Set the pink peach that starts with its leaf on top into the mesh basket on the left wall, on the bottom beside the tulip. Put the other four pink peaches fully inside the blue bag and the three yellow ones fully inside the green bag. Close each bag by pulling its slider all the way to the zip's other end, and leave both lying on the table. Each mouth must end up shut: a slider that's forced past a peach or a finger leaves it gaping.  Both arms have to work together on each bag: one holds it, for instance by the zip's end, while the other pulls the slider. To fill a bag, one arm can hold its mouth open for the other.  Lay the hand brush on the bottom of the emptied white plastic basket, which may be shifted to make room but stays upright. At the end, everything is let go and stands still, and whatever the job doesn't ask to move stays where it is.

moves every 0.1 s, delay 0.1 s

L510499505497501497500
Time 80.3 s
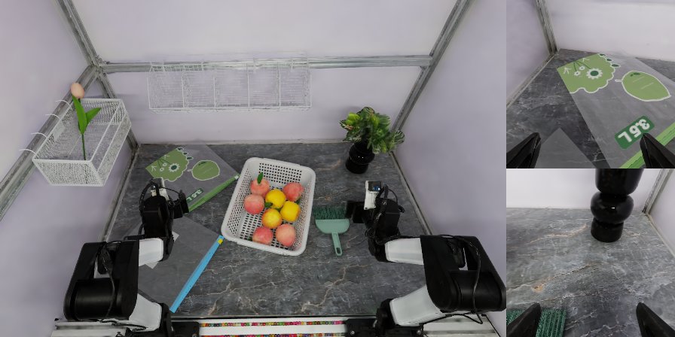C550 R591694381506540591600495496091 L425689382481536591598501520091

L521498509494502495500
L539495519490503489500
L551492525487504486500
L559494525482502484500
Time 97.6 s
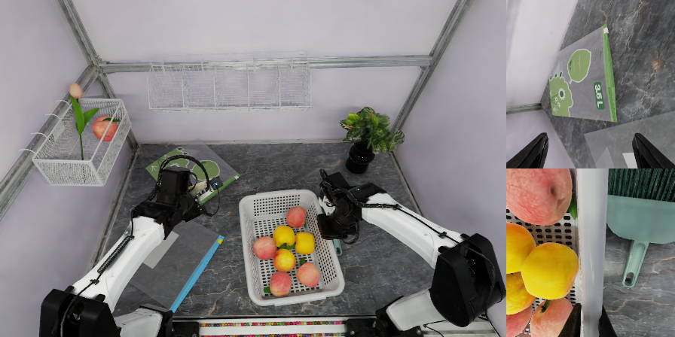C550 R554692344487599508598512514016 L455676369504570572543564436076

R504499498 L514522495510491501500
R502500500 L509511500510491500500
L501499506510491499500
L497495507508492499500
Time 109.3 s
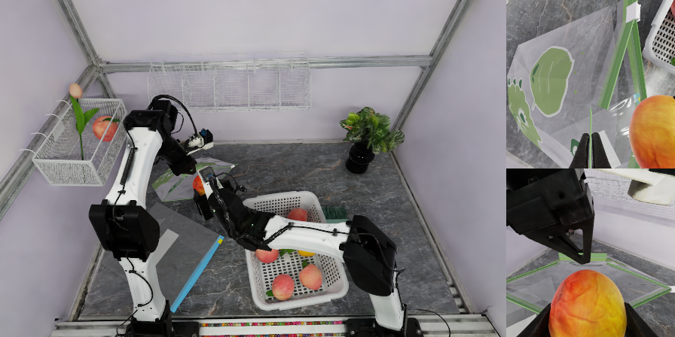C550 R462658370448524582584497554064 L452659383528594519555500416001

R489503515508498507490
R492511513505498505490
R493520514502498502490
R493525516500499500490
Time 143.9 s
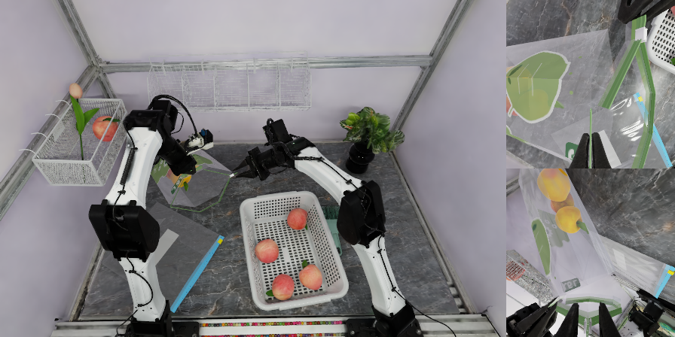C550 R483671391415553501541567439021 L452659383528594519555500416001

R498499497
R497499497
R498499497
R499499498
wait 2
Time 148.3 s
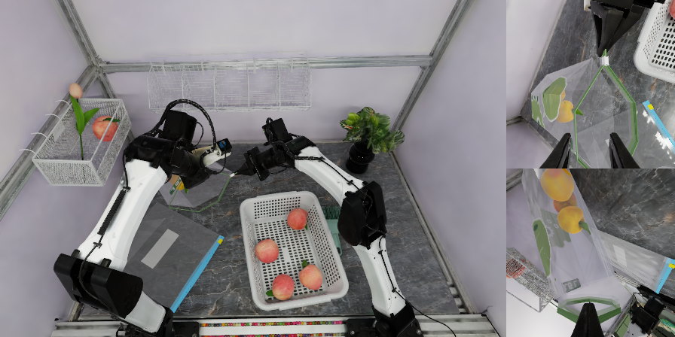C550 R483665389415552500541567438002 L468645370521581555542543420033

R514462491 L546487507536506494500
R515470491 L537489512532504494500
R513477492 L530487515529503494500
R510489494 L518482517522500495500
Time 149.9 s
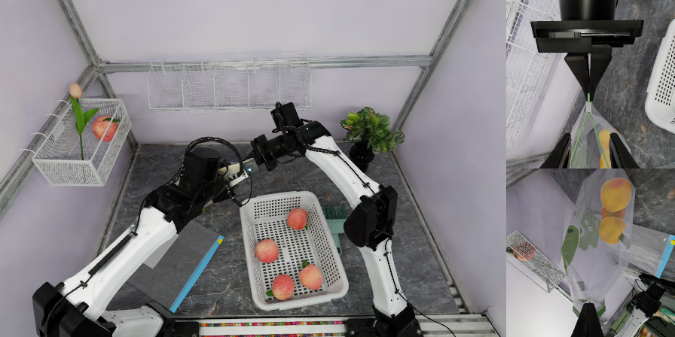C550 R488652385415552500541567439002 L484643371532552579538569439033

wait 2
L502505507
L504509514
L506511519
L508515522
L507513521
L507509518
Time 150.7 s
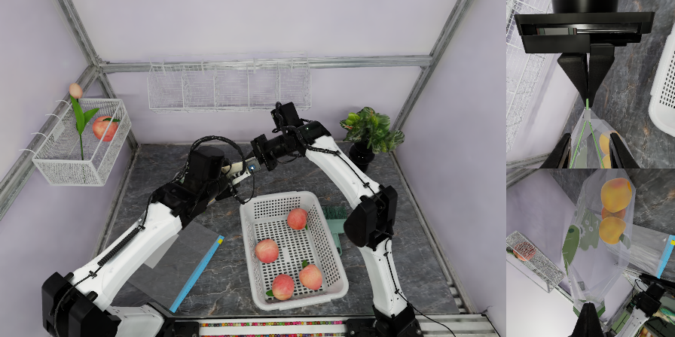C550 R488652386415552500541567439002 L485646375531553579538569438033

L507506517
L507506516
L507506517
L508506517
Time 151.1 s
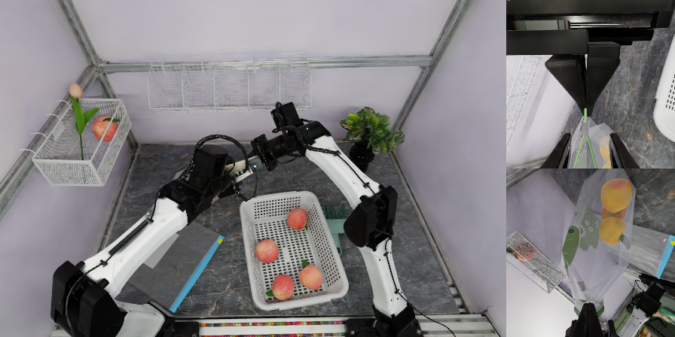C550 R488652386415552500541567439002 L486649379531553579538569438033

L506503513
L505500510
L504497507
L503497507
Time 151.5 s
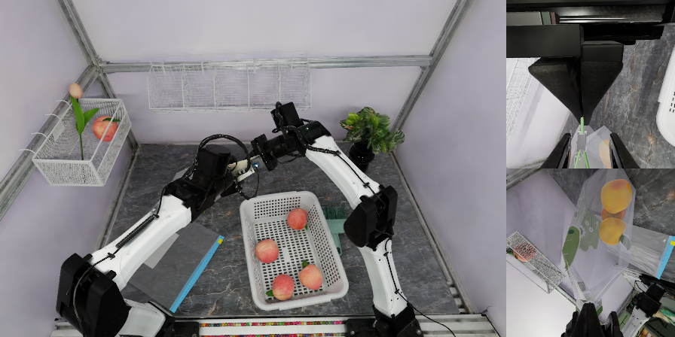C550 R488652386415553500541567439002 L487651380531553579538569438033

L503498506
L503498506
L503498505
L502496504
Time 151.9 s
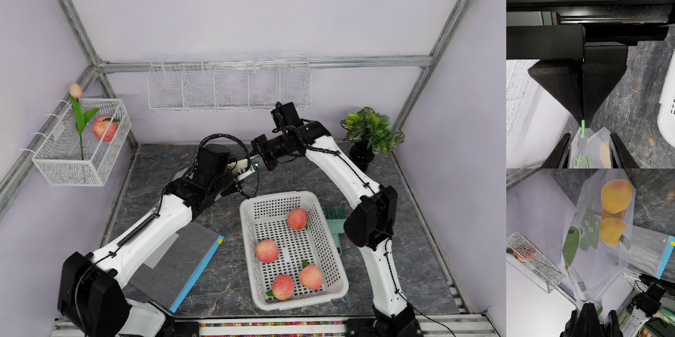C550 R488652386415553500541567439002 L487651381532553578538569438033

L501497502
L500498501
hold
hold
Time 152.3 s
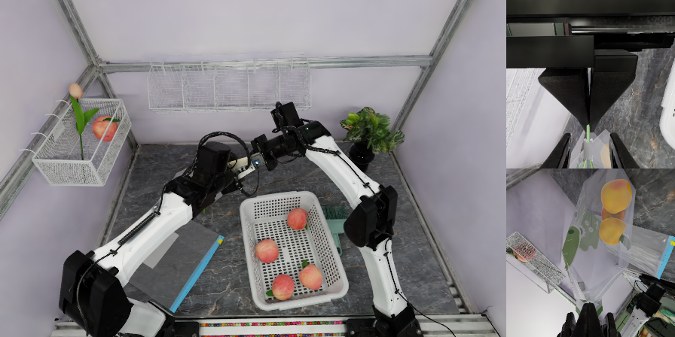C550 R488652386415552500541567439002 L488650382532553579538569438033

hold
L500500501500499500466
L499499501500499500466
L500500500499500500487
L500501499499500500494
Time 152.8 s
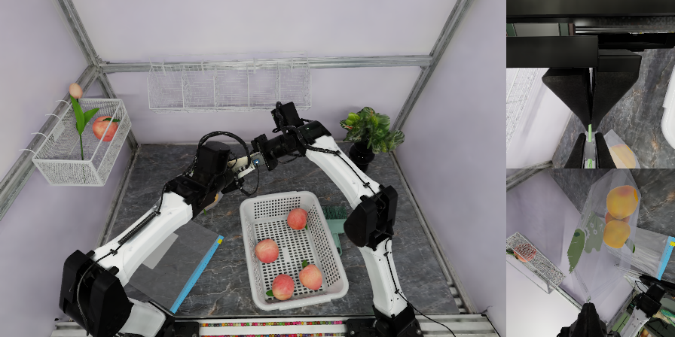C550 R488652386415553501541568439002 L488650382532552579538569439007

L500501499499500500494
L500501499499500500494
L490501493
L481501487
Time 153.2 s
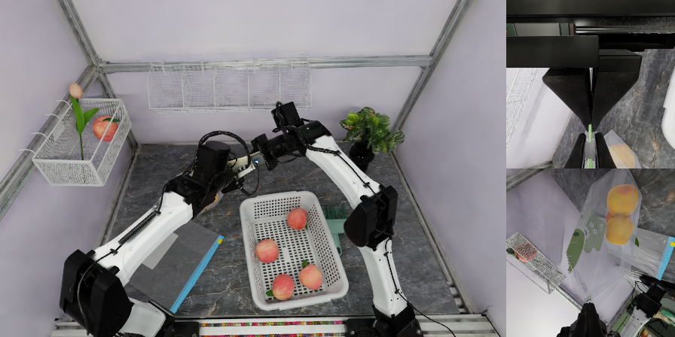C550 R489652386415552501541568439002 L488650383532552579538569439007

L469502478
R499501498 L459502470
R500501498 L454502467
L454502467
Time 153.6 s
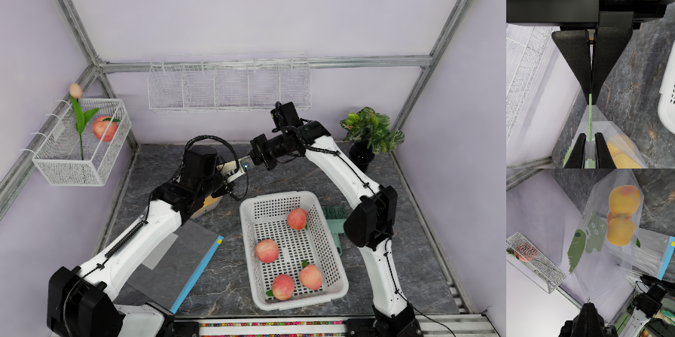C550 R488652386415552501541568439001 L480649378533552579539568438007

R502501500 L455502467
R502502500 L456502468
R502502500 L457502468
R502502500 L458502468
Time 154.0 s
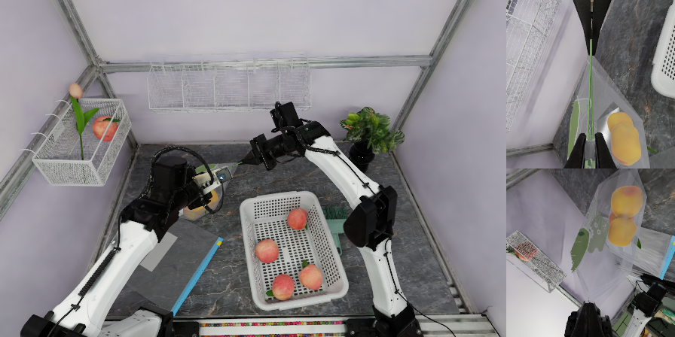C550 R488651386414552500541568439001 L466649368533553578539568438007

R503502500 L458502468
R503502500 L459502469
R502502501 L460502470
R503502501 L461502470
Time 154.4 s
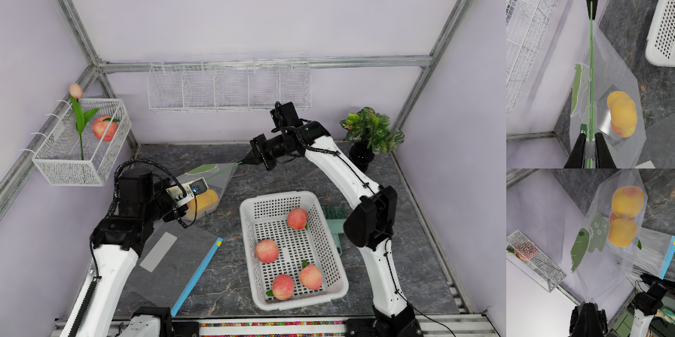C550 R488651386414552500541568439001 L452649359533553578539568437007

R502502501 L468503475
R502503500 L474503479
R502503500 L481503484
R501503500 L483503486
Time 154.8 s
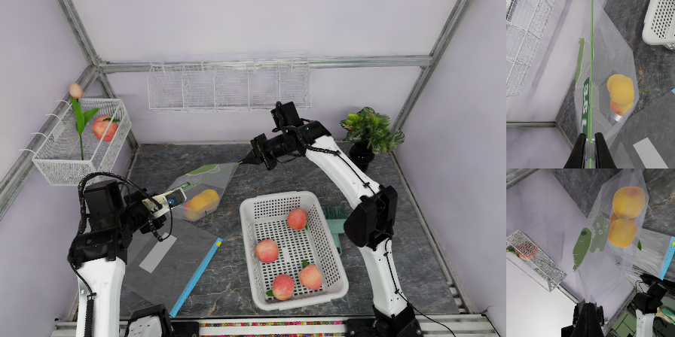C550 R488651386414551500541568439001 L440648352533552578539568438007

R500502499 L490502490
R499502499 L495502493
L498501496
L498500497
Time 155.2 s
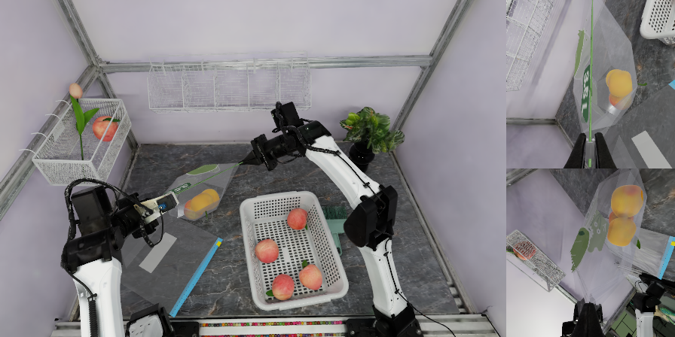C550 R488652385414552499541568439001 L437649350534552578539568438007

L498500497
L498500498
L498500498
L498500498
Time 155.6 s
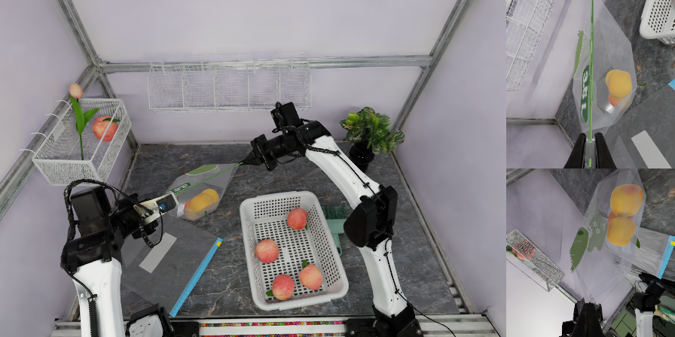C550 R488651385414552499542568439001 L437649349534552578539568438007

R500501502
R501502502
R501502503
R501502503
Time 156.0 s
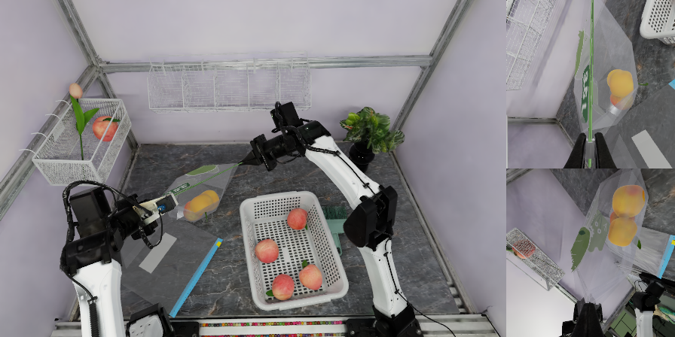C550 R488651385414552499542568440001 L437648349534552579539568438007

R501502503 L499502501
R501502503 L499502501
R501502503
R501502503
R501502502
R501502502
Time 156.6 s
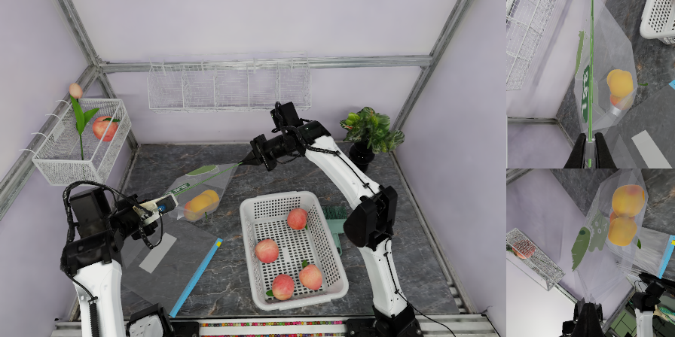C550 R488651385414552499542568440001 L437649349534552579539568438007

R501502502
R501502502
R501502502500501500540
R501502502500501500540
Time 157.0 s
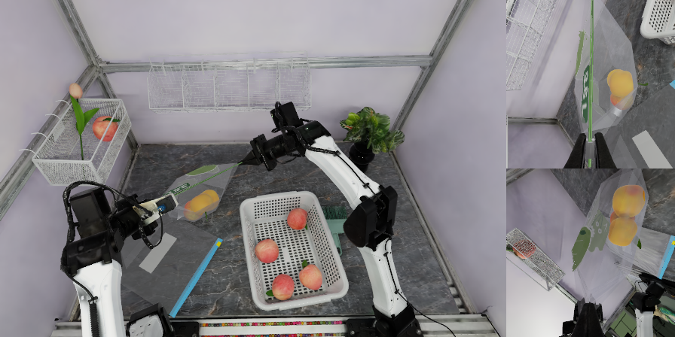C550 R488651385415552500541568440008 L437649349533552579539568439007

R500500499499500501540
R492492492500497503540 L504501499
R489489488500496504540 L504501498
R489490488500495504524 L504501498
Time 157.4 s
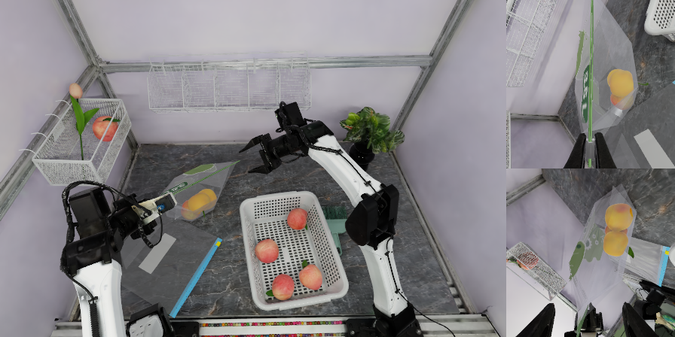C550 R491654389416555504540567437073 L436649349531552580540569440007

R491490489500496504508 L503501499
R495492493500497503500 L503501499
R499493497 L503501499
R501495498 L503501498
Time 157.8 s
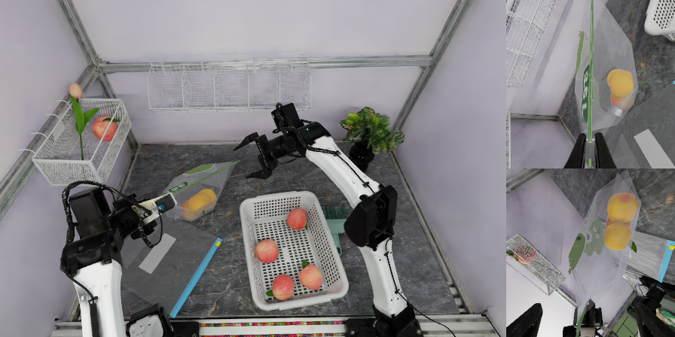C550 R489653387415552501541567439089 L436649349531552580540569440007

R501496499 L502500498
R511491500 L502501499
R521488500 L502500499
R537483496
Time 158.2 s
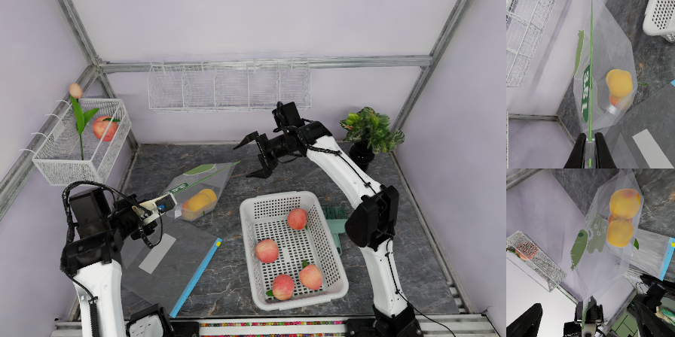C550 R489651386414551500540568439089 L436649349532552579540568439007

R550479493502499498500
R544491483511492492500 L502498505502498502494
R531508473520484487500 L502497510504495504494
R516529463526478481500 L502495520507489507494
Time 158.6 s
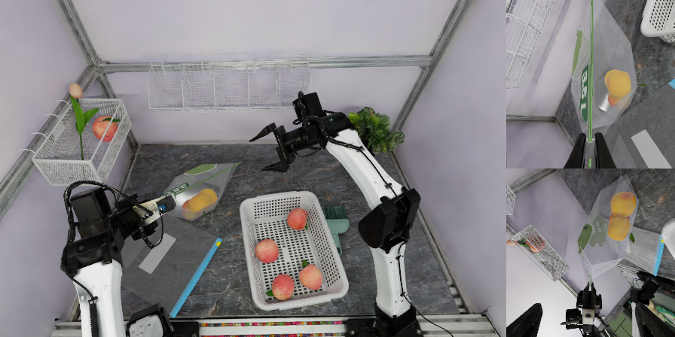C550 R503641383415552504543574448089 L438649349533553578539568438007

R509544459530476478500 L498493528511482509494
R508545460533473477500 L494493536513476511494
R510540464536472478500 L488492541516471511494
R512535471538470479500 L484498543517469511494
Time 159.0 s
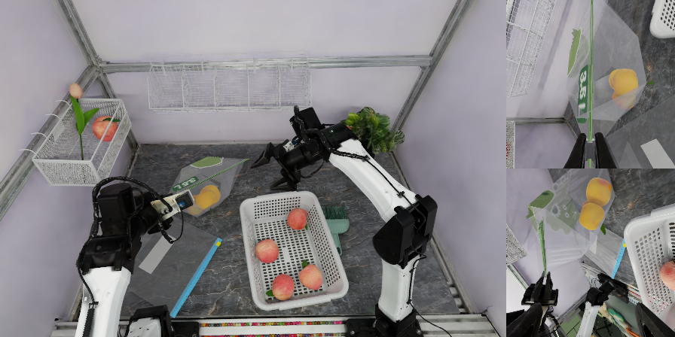C550 R504652367426567498566573482089 L445650356521550584535576446007

R514536472537470479500 L482502545519468511494
R514537473536468479500 L482517545517469511494
R515538473534467479500 L483528542516472510494
R517537474533467479500 L483538537514474508494
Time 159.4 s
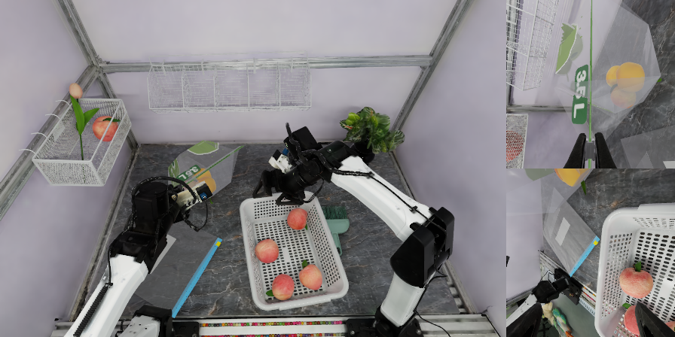C550 R507660355437578500576562521089 L446656367503541591535585460007

R518536475533466479500 L483547532511476508494
R519535476532465479500 L484542526512479507494
R519534477530464479500 L488527524516482505494
R519533480528466479500 L491513521519486502494
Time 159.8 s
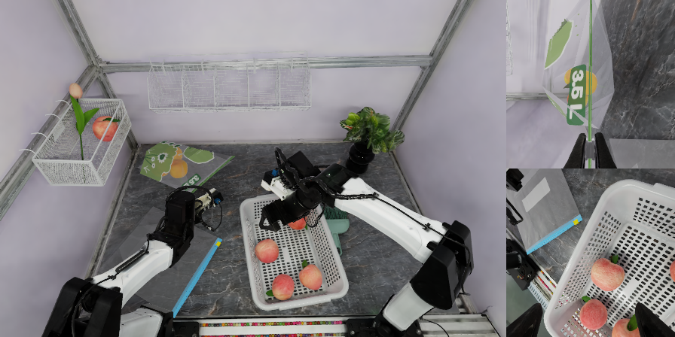C550 R512670342452587505567533566089 L445683376481542589530588464007

R519532482526468479500 L493510519517489500494
R516526487521474482500 L493511514515491498494
R514521493517480485500 L494514512514492498494
R510514501512488490500 L495519509512493498494
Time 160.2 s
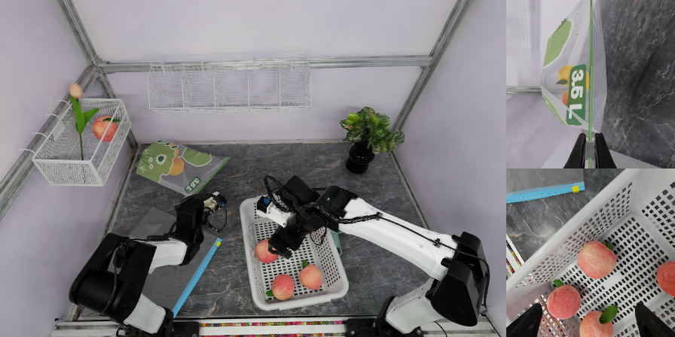C550 R516677334462592511548509587089 L444693380475537590530591471007

R508511504507494493500 L495522508511494498494
R505508505504497494500 L495519506510494498494
R504508504502498495500 L494517505509494498494
R504508503502499495500 L494507502507495498494
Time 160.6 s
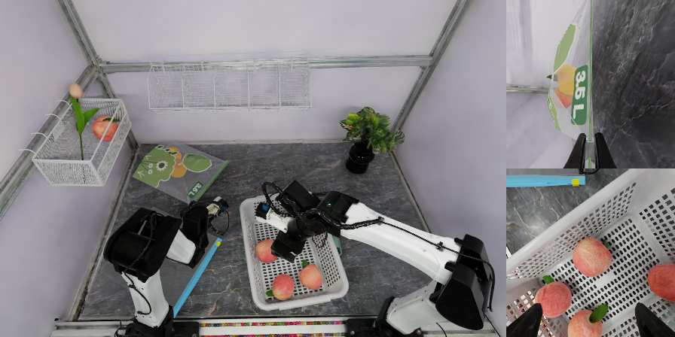C550 R517677334464592515544503590089 L445703382474533591532592476007

R504508502501499495500 L494500500506495499494
R503508502501499496500 L494497499504496500494
R503508500500499496500 L494498498503496500494
R502507500499500497500 L494499498502496500494
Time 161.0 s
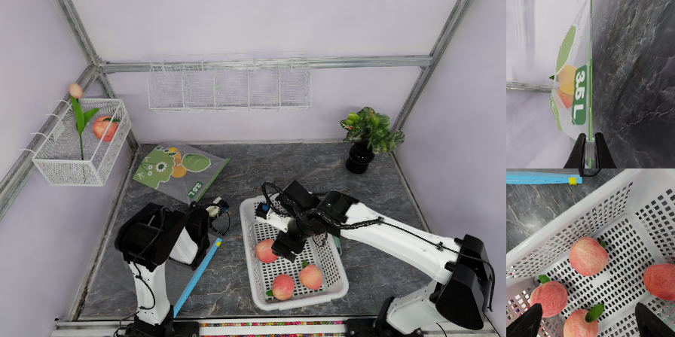C550 R517677335466592517543500590089 L445704383473530591533592479007

R501507499 L494499498502496500494
R501506499 L494499498502496500494
R501503498 L495499498502497500494
R501501498 L497499498
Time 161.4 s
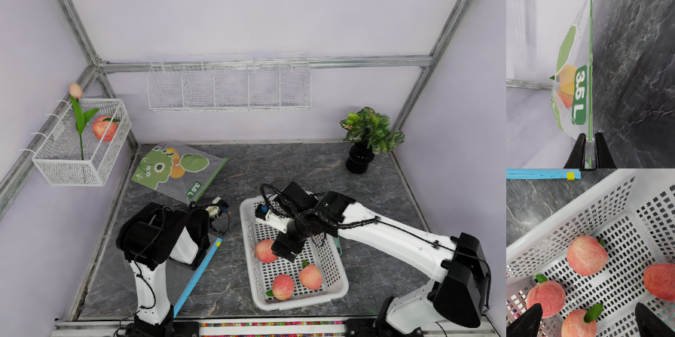C550 R517679335467593516543500590089 L444704383471529591533593481007

L499499499
hold
hold
hold
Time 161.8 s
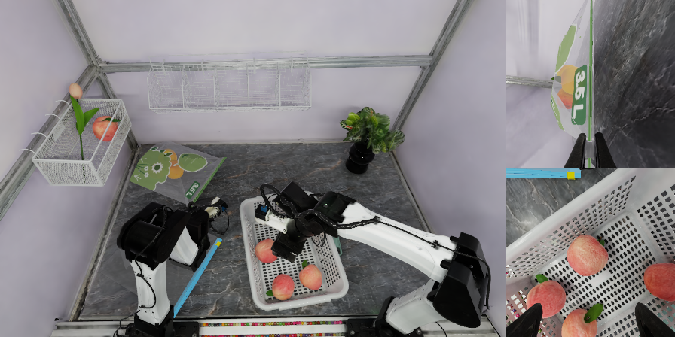C550 R517679335467593516543500590089 L443703383470528591533593482007

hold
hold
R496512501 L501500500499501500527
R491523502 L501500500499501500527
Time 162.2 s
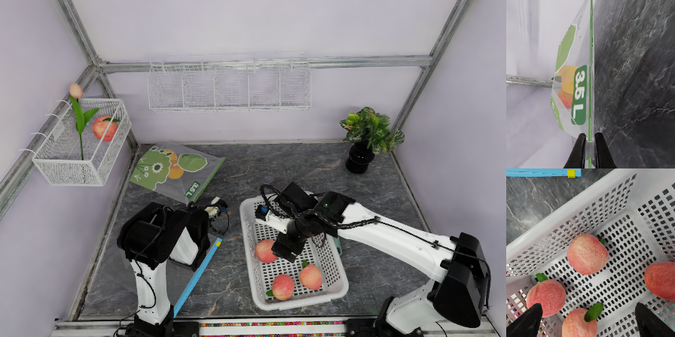C550 R518680335468594515543500590089 L443703382469528591533593482013

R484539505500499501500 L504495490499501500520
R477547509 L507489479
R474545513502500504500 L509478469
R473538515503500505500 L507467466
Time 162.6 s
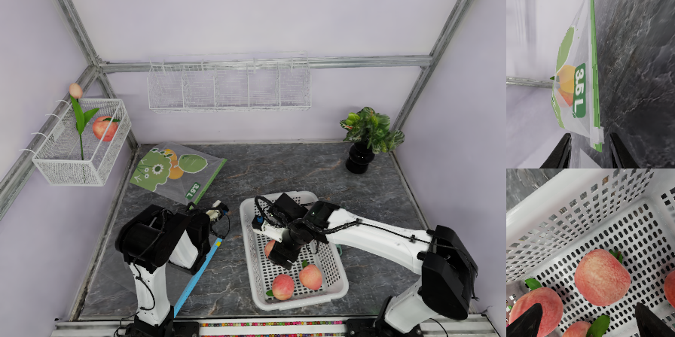C550 R516694334472595512542501591089 L445703378471530591532593480033

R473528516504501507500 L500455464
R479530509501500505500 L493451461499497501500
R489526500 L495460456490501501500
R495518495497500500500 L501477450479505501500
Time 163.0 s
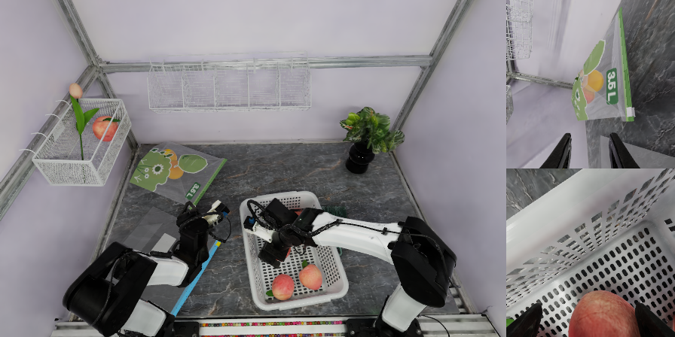C550 R510705338470594515542499591089 L448680366474521594538592489033

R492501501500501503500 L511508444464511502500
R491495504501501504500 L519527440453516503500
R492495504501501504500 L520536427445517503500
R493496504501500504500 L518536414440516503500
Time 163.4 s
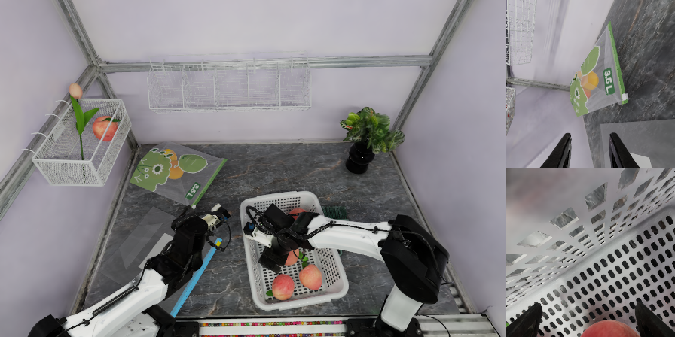C550 R510707337470594514542500591089 L453676356484540590537587468033

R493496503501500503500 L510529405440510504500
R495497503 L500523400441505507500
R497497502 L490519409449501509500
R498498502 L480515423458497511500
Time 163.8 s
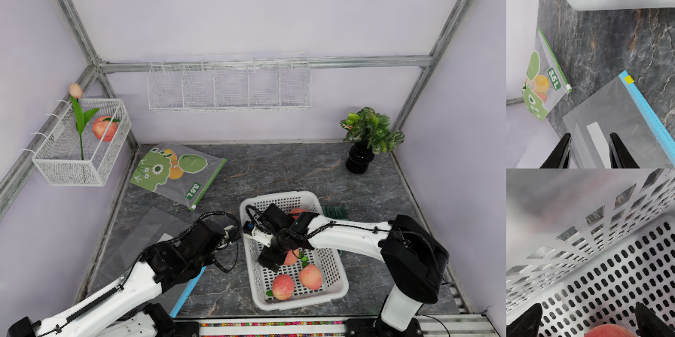C550 R509706338468594515542500591089 L463680333497580560528559424033

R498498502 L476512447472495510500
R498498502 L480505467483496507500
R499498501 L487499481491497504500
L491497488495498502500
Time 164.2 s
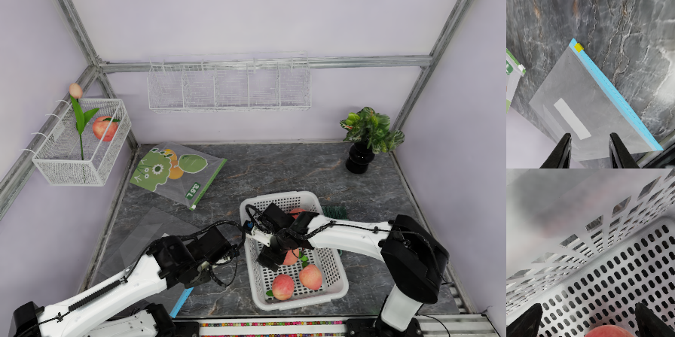C550 R508705338467593515542500591089 L458685322488590542527544414033

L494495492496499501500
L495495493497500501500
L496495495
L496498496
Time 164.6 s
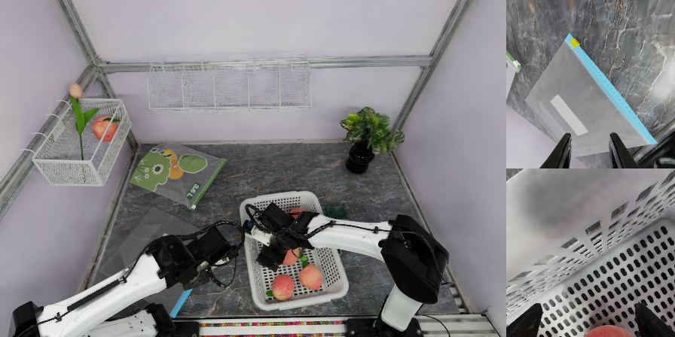C550 R508705338467593515542500591089 L458684321488591540528542414033

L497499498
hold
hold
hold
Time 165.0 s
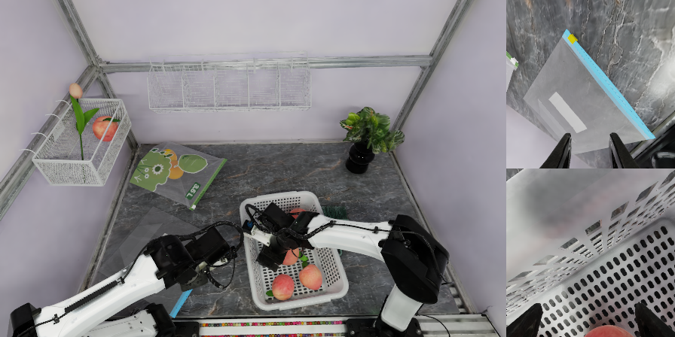C550 R508705338467593515542500591089 L457684320487591539527541413033

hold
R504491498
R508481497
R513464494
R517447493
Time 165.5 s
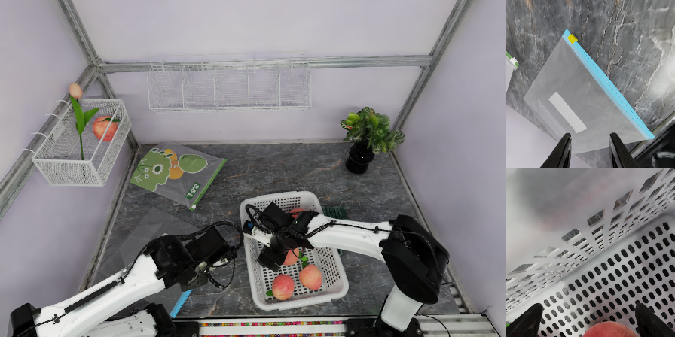C550 R510704337469594514542501591089 L457684320487591539527541413033

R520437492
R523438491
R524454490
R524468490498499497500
